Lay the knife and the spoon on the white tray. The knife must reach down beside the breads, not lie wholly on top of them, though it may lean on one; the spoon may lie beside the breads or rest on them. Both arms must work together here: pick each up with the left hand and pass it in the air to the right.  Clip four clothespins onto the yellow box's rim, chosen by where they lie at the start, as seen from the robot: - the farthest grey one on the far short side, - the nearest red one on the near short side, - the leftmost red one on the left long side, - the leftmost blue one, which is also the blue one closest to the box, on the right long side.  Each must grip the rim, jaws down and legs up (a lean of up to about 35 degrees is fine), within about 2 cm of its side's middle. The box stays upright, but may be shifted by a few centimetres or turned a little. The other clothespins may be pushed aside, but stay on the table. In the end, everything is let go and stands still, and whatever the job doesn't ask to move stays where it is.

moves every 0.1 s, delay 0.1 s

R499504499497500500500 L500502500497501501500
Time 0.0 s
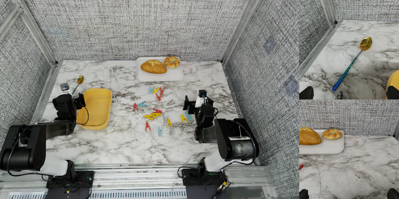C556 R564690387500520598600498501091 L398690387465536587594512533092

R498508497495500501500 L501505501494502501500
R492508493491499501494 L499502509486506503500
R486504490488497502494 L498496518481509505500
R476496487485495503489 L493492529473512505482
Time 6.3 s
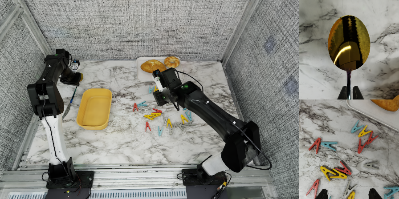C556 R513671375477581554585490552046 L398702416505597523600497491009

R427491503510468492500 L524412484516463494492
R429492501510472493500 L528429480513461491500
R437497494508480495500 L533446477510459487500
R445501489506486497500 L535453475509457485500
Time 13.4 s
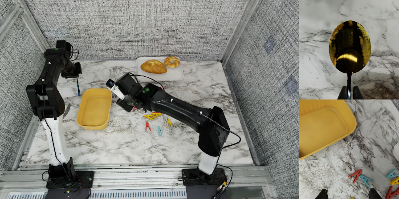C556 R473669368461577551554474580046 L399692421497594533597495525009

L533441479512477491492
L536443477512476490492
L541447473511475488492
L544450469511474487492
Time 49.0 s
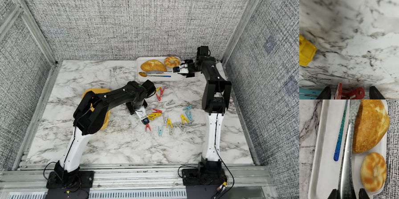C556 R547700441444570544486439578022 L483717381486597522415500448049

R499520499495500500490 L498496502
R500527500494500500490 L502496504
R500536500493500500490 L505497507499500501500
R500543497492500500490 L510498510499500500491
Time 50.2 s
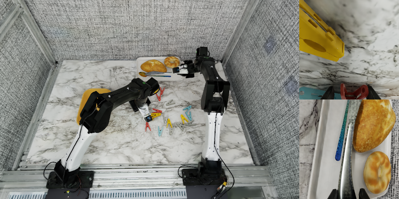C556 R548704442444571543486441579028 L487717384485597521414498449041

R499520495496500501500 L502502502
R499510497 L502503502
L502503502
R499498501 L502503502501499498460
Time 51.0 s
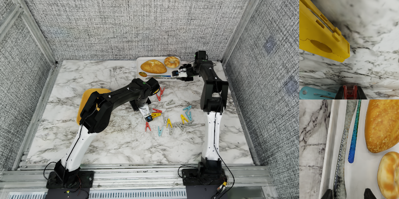C556 R547710441444572540486444582035 L488717385486596522414499449015

L500502500499499499486
R500497498499500500500 L501498500501496497490
R501495496498500500500 L501494502503494494490
R501485494495502501500 L494475502507486486490
R502475492493504502500 L488456502511479479490
R497467490487514506500 L480434502515472472490
R493466486480522509500 L478413509520468466490
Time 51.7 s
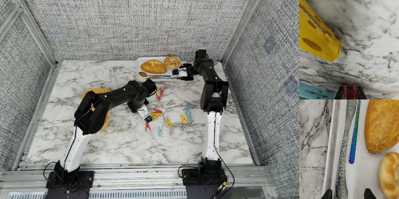C556 R547708440444573538488447584035 L486717383489597524419505442015

R485472478470533513500 L480397517526466460490
R476470476465541514500 L481394519528465457490
R470470473462545513500 L479404516527466456490
R469474471460548512500 L476414514525466455490
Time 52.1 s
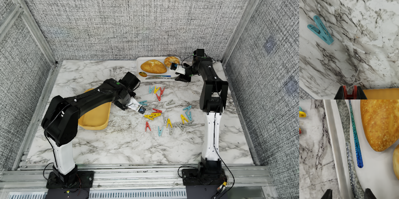C556 R543706434444577531521477595035 L473695381508591540450538422015

R472481470460550510506 L474423512524467454490
R476486469459552509506 L472423513524467453490
R477486470461553507505 L471424513524468452490
R476483471463553505500 L470425512525469451490
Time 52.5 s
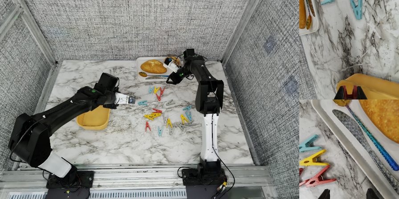C556 R531705425447582521561520576041 L462683380522578558496561421015

R476481472465553503500 L467430511524470450490
R476480473466554502500 L466434509524471450490
R477481472467554500500 L463438509524473450490
R478483472468555499500 L462441507524474450490
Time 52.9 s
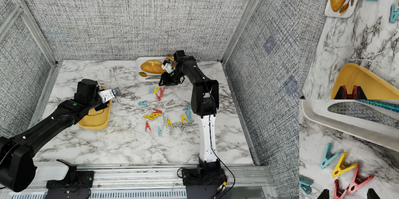C556 R521704416452587512586544526042 L449676380527560576544562436015

R478484471470555497506 L460446506524476452490
R478484472471555496506 L459449504524477454490
R478482473474555494500 L459455503523479457490
R478482474475555493500 L459459503522480460490
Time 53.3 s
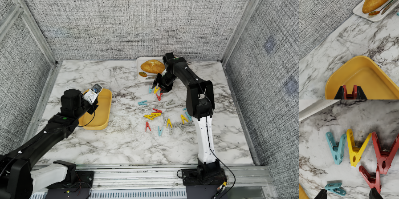C556 R512705407458591504585541467048 L435676379523542588581542459015

R479482473477555492500 L460466502520481464490
R479482473479554491500 L460471502518482467490
R481486476483547491500 L461478501516483471490
R484490478486540490500 L461485502513484475490
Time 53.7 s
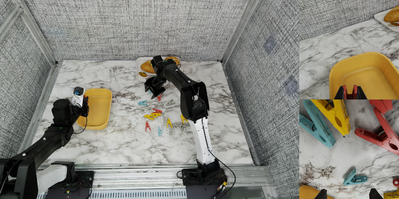C556 R501705398463593498559521422048 L422681378513533593597515481015

R489495483490529491500 L468488502511487480490
R494498487493520491500 L474487503510489485490
R500498493497511492500 L484478504512492491490
R504499497499506493500 L489473506512495495490
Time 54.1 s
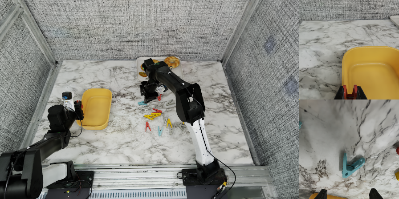C556 R495706392467594494536507407048 L412689376506534594600496495015

R506498500501503494500 L492471505512496498490
R506498501502501494500 L492471505511497499490
R506498501502500495500 L494471505511497500490
R505498501502500495500 L494471505511497501490
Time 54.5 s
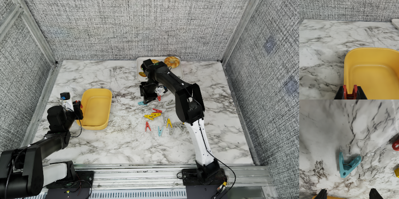C556 R495706391468595494533505406048 L412689376505534594600493497015

R505498501502500495500 L494471505511497501490
R504497501502499496500 L494471505511497501490
R503497501502499497500 L494473504511498501490
R502498501 L495477504509498501490
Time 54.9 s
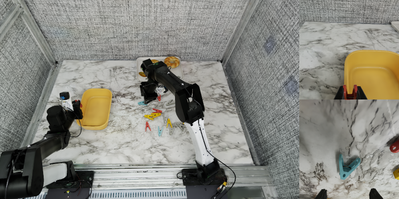C556 R496706391471596495532505406048 L411687377505530595600493497015

L496484503506498501490
L499492502
L499496501
L500498501
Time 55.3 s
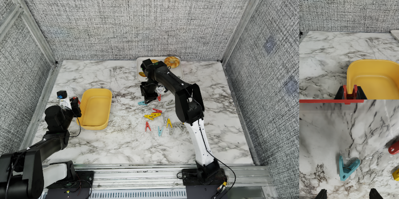C556 R497706392473596495532505406048 L410683377503524597600494498015

hold
R499498500
hold
hold
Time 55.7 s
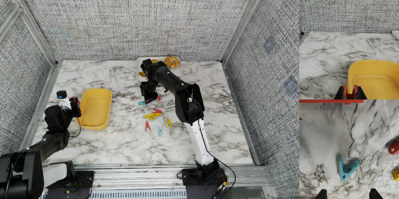C556 R497706392473596495533505406048 L410683377502524597600494499015

hold
hold
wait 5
R500502501499503500506
R500504502498506499506
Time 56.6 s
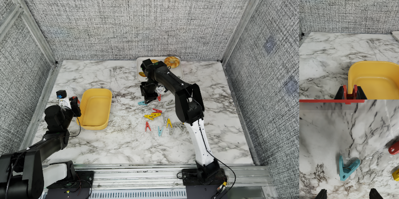C556 R496706392473596495533505406049 L410682377502524597600494499015

R502513505496511499507
R502521507495515498505
R503529506495514498500
R504535506495511497500
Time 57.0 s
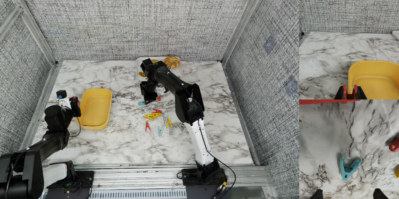C556 R496706392472596496526504404058 L410682377502524597600494499015

R505535503495508497500
R506534500495505497500
R507529498495504497500
R507525498496503497500
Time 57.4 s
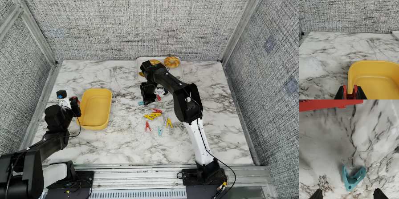C556 R496711393472596496521502402058 L410682377502524597600494499015

R507522498496503497500
R507521498496503497500
R507520498496503497500
R507520498496503497500
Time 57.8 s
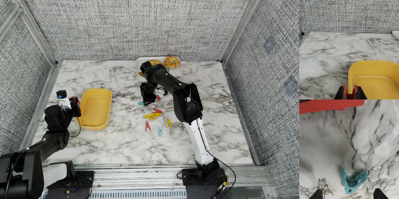C556 R495711394472596497521503402058 L410682377502524597600494499015

R508520498496503497500
R507519497496503497500
R505513498497502498500
R503504500
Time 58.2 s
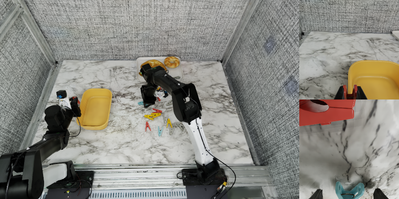C556 R496716392474596493520499402058 L410682377502524597600494499015

R502499502
R502499502
R502499502500500500460
R502499502500500500460
